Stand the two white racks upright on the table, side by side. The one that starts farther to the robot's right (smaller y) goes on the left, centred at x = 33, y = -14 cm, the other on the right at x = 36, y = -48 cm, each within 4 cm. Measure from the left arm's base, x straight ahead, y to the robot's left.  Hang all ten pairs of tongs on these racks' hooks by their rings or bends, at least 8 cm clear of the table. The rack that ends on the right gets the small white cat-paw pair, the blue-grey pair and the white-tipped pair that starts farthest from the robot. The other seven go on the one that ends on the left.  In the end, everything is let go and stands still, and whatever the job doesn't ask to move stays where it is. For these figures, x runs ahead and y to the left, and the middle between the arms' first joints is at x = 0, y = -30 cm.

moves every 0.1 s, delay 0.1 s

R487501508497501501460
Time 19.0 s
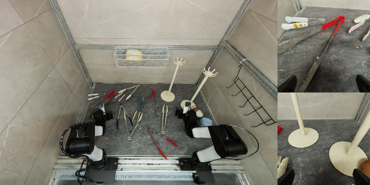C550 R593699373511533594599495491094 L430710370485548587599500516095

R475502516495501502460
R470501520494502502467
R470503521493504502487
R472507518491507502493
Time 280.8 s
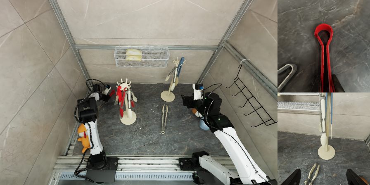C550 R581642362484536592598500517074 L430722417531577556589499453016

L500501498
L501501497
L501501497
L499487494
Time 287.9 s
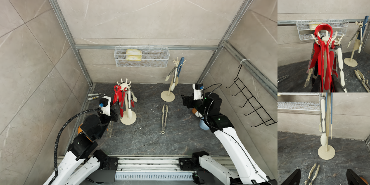C550 R581642362484536592598500517074 L471629339533503594595500467016

L509517513
L508516511
L507515510500502500490
L507516510503502499490
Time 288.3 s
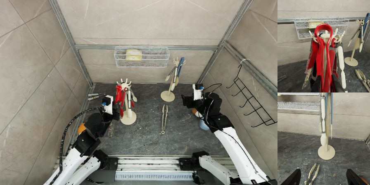C550 R581642362484536592598500517074 L472632342533504594594500467016

L507517511506502499490
L507514509507502499490
L506508507508502498490
L505506506507502498490
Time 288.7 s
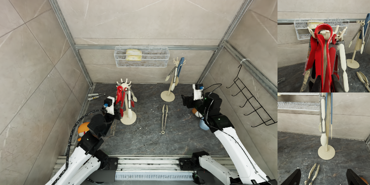C550 R581642362484536592598500517074 L473635345533498594594500467016

L504507506507502498490
L504508506507501498490
L504509506507501498490
L504509506507501498490
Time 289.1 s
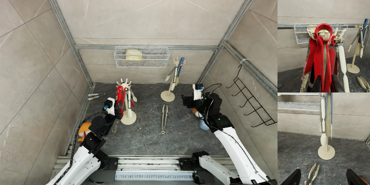C550 R581642362484536592598500517074 L474636346533490594594499466016

L504509506507501499490
L504509507507501499490
L503509507507501499490
L503510507507501498490
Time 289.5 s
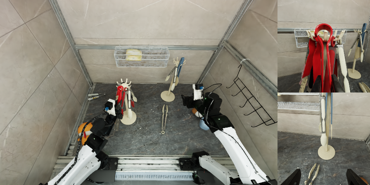C550 R581642362484536592598500517074 L475637347533482592594500466016

L503511506507500498490
L502511506506500499490
L502511506505500499490
L501511506505500499490
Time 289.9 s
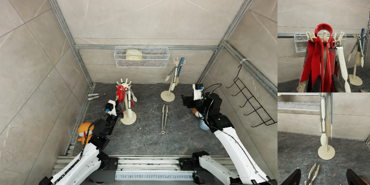C550 R581642362484536592598500517074 L476637348533473590594500466016

L501512505505500499490
L500512505504500499490
L500512505504500499490
L500512505504499500490
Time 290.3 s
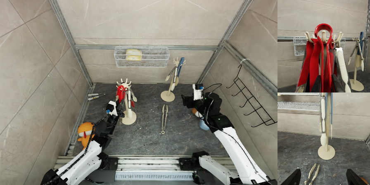C550 R581642362484536592598500517074 L477637350533466588594500465016

L500512505504499500490
L499512503
L498512502
L498514502
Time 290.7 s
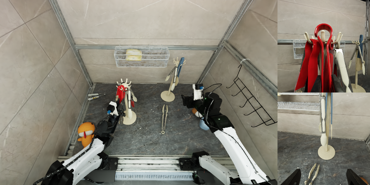C550 R581642362484536592598500517074 L477637351532461586594500465016

L499514502497500502490
L499515503497500502490
L500514503497500502490
L500512503497500501490
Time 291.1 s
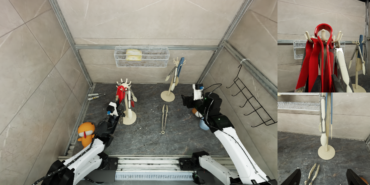C550 R581642362484536592598500517074 L477638351533460586594501465016

L500509503497499501490
L499507503497499501490
L499506503497499501490
L499506503
L499507503497499501490
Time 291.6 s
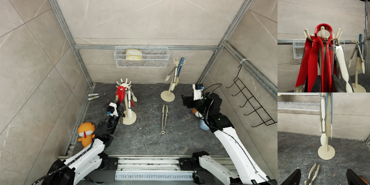C550 R581642362484536592598500517074 L477639351533460586593501464016

L500506503
L500505502
L500504502
L499503501
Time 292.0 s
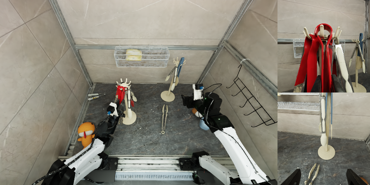C550 R581642362484536592598500517074 L477640351533461586593501465016

L500503501
L500503501
L500504502
L500503502
L500503501
L499502501
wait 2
L499501501499500499540
L499500500500500499540
L500499500500500499532
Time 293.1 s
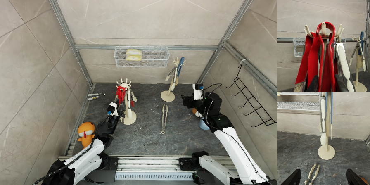C550 R581642362484536592598500517074 L476641352532464587594501466040

L503494496503502499500
L504492495504503499500
L505491495504504499500
L504492495504503499500
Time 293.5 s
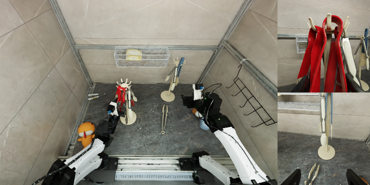C550 R581642362484536592598500517074 L475643353530466589595500468057

L504492495504503499500
L503492495504502499500
L502493497503502500500
L502495498
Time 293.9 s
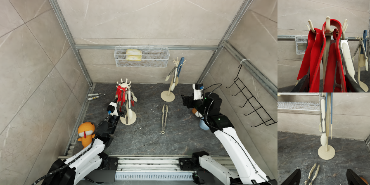C550 R581642362484536592598500517074 L476642352531464588594500467057

L501498499
hold
hold
hold
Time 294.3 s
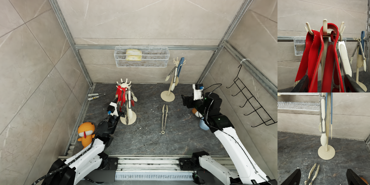C550 R581642362484536592598500517074 L476641352532463587594501465057

L495497486
L490495473
L493495465497498501500
L500502469491497503500
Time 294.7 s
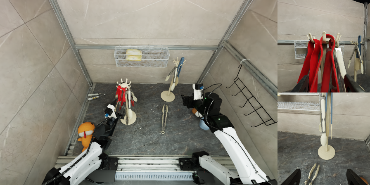C550 R581642362484536592598500517074 L474636344533457584593500464057

L510514483483496507500
L513520495479494511500
L513516500480493511500
L513513501482493511500
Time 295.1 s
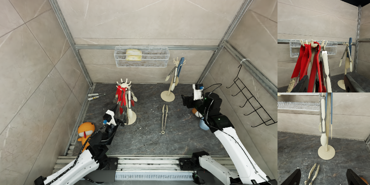C550 R581642362484536592598500517074 L479634334537465586591496459057

L515513502483493511500
L518513503484494511500
L522515503483494511500
L524515503483494510500
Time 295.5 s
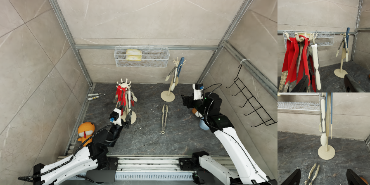C550 R581642362484536592598500517074 L487636333540481590591498459057

L528517504483494509500
L530520507483494509500
L520518507487494507500
L520519508487494506500
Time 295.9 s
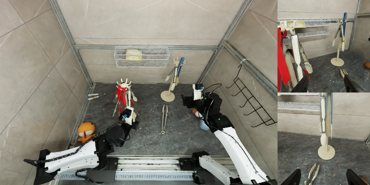C550 R581642362484536592598500517074 L500640333541500591591501459057

L523521508486495505500
L522514507488495503500
L524519508488495504500
L525527509486495506500
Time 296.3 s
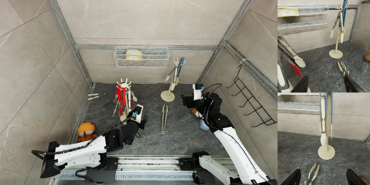C550 R581642362484536592598500517074 L509647335539514591592502460057

L523524510487495505500
L524525511486495504500
L524530511486495505500
L527532511485495505500
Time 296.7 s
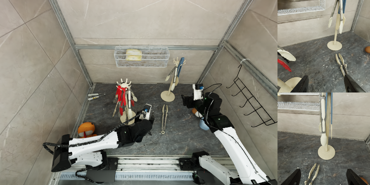C550 R581642362484536592598500517074 L519655338536528589593502462057

L517524508489496504500
L514525509488495504500
L515526510488494504500
L522531514486494504500
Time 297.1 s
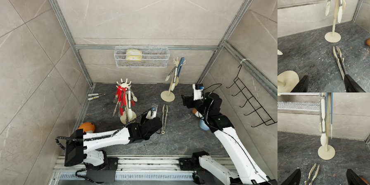C550 R581642362484536592598500517074 L527663340532541585593502464057

L514528510489495504500
L512530508488495505500
L513529509488495505500
L521533512486494505500
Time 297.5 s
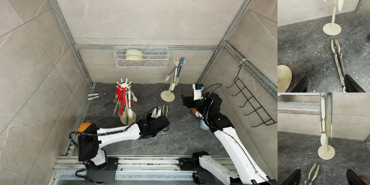C550 R581642362484536592598500517074 L534672343528552581594501467057

L512529509489495505500
L510533507489495506500
L510534507488495505500
L517537510487494505500
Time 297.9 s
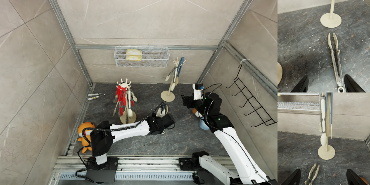C550 R581642362484536592598500517074 L541681345524562575595500469057

L510531508489495505500
L508534506488495506500
L508535505488494506500
L512537508487494506500
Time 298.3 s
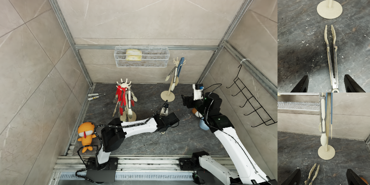C550 R581642362484536592598500517074 L547690347521571568596498472057

L506535506489495506500
L501533503490495507500
L499527503491495506500
L502524504493496505500
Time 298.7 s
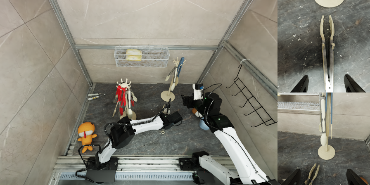C550 R581642362484536592598500517074 L552699348517578560597498476057

L499524504493496506500
L496523503494496506500
L495520503495496506500
L495517503496497505500
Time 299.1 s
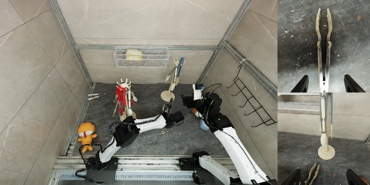C550 R581642362484536592598500517074 L555704349516582556597497478057

L495516504496497505500
L495516504496497505500
L495517504496497506500
L493515503497497506500
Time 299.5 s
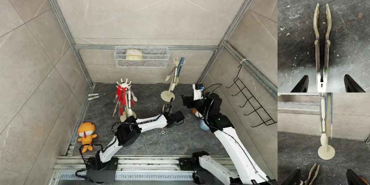C550 R581642362484536592598500517074 L556706349515583553598496478057

L492513503498497506500
L490510503499497506500
L491509503499497505500
L491509503500498505500
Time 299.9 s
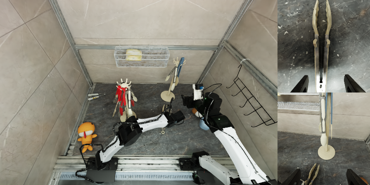C550 R581642362484536592598500517074 L557708349514584552598496479057

L491509503500498505500
L492508503500498505500
L493505503500498504500
L496501503
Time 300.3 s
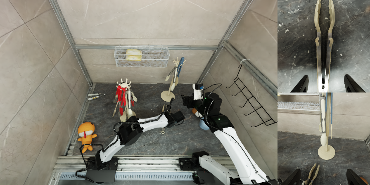C550 R581642362484536592598500517074 L555710349511586551598499480057

L497498503
L499497502
hold
hold
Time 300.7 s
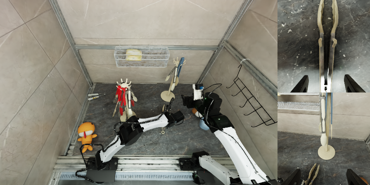C550 R581642362484536592598500517074 L554710349509585551598501481057

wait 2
L503510503500501499500
L504519504500502499500
L505525506
L504529504500503501500
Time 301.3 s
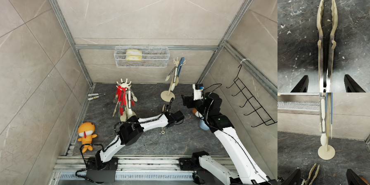C550 R581642362484536592598500517074 L555711351510585552598500482057

L502528503499504501500
L502523502499503501500
L502518503499503501500
L502517503
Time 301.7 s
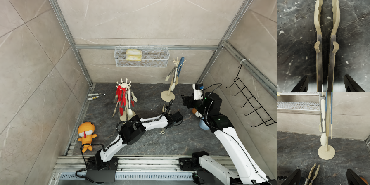C550 R581642362484536592598500517074 L556717352510585552598501481057

L502516502
L503514502
L503514501
L502512500
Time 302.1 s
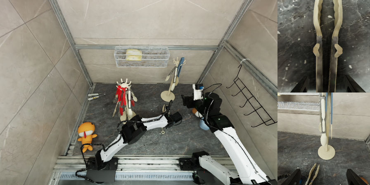C550 R581642362484536592598500517074 L556720354509585553598501481057

L502510499
L502508498
L501508498
L501508497
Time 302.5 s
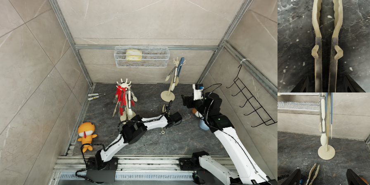C550 R581642362484536592598500517074 L556721354510584553598501481057

L501508497
L500508497
L499508497
L499506497
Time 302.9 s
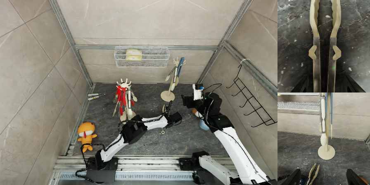C550 R581642362484536592598500517074 L557722354511585552598501479057

L499503498
hold
hold
L499500499500500500460
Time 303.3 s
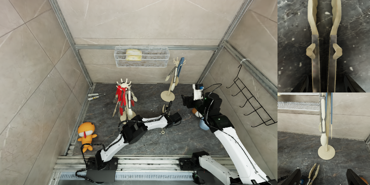C550 R581642362484536592598500517074 L557723354511585552598500479057

L499500499500500500460
L498500499500500500476
L499500498499500500491
L499500498499500500491
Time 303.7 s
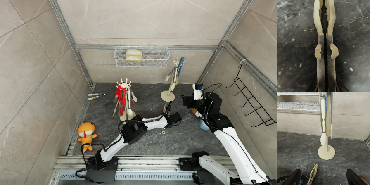C550 R581642362484536592598500517074 L557723354511585552598500479026

L499500498499500500491
L499500498
L499500498
L499500498
L499500498
L499500498
L499500498
L499500498
L499500498
L498486495
L498471492
L496462489499503500490
L495454487499507500490
L489460485500514499490
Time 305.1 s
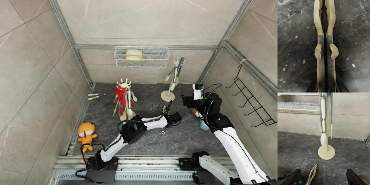C550 R581642362484536592598500517074 L554722352509586549597503478026

L485467484502520498490
L481475482503524496490
L485477483504525494490
L495478491504520492490
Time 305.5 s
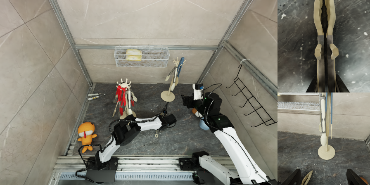C550 R581642362484536592598500517074 L543720344512590543591507460026

L495481491504520492490
L492484489504521493490
L490485488503519494490
L486483487503521494490
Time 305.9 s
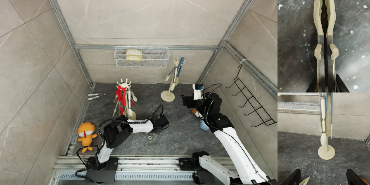C550 R581642362484536592598500517074 L536720338521590539582505443026

L483484486503523494490
L486484489503519494490
L488479493503520493490
L490474498504521492490
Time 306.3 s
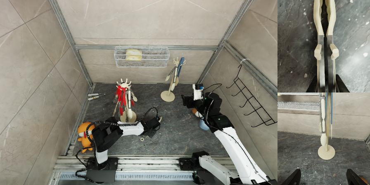C550 R581642362484536592598500517074 L526720333528590533571504429026

L490470502504520491490
L495466507505518490490
L504467510505517489490
L507471510505516489490
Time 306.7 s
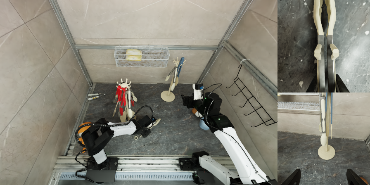C550 R581642362484536592598500517074 L518718332535590526559501419026

L512485509505512491490
L515495507505508492490
L519498508506505492490
L520496510506503492490
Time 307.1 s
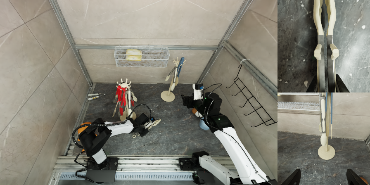C550 R581642362484536592598500517074 L516718332539589522551499414026

L520494512506502492490
L521492512506502491490
L520493511506502492490
L518495510505502492490
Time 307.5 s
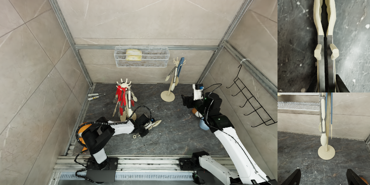C550 R581642362484536592598500517074 L517721333541589522550499413026

L516496509504501494490
L515498508504501495490
L513500507503501496490
L511499506503501496490
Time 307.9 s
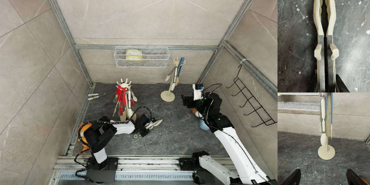C550 R581642362484536592598500517074 L520723335544587524550499413026

L508498504502501497490
L507497502
L507497502
L506497502
L506497502
L506497502
L506497502
L506497502
L505497502
L504497503
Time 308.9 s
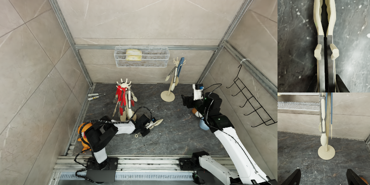C550 R581642362484536592598500517074 L521723335545586525549499413026

L504497503
L504497503
L504497502501500499523
L503497502501500499523
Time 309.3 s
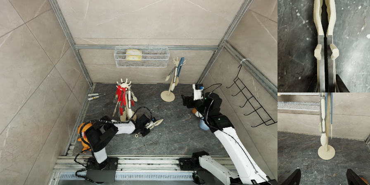C550 R581642362484536592598500517074 L521723335546585525549499413029

L502498502501500500516
L500498501
L500498501
L500498501
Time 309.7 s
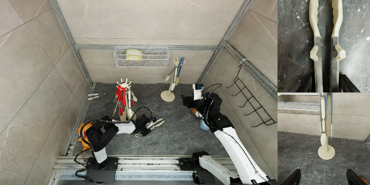C550 R581642362484536592598500517074 L522723336547585525549499413047

L499498500
hold
hold
hold
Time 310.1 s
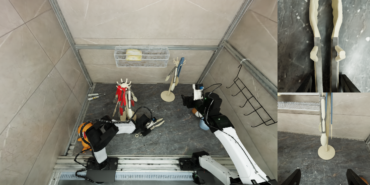C550 R581642362484536592598500517074 L522723336546585525549499413047

hold
L500498501
L500498501
L500498501
L500498501
L500498501
L500498501
L500498501
hold
L501498501
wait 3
R500500500500500500476 L498484499
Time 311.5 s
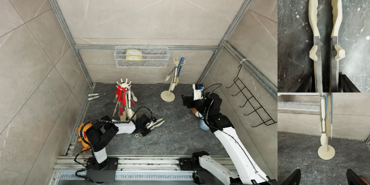C550 R581642362484536592598500517074 L522723336546585525549499413047

R500500500500500500476 L495470497
R500500500500500500487 L495471497
L496470491500499500500
L495475484498498503500
